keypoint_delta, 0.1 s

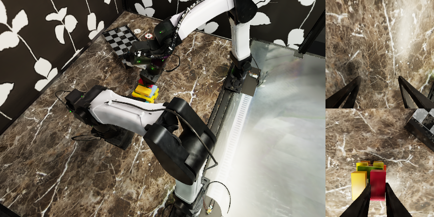R -59 654 574, -31 94 15, 42 -1 91, 29. L -146 642 312, 8 99 15, 90 -1 -44, 80. Camera 740, 0 83 56, 100 0 0

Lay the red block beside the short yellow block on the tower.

R503506501507502511496501488 L500500500504500498496500502
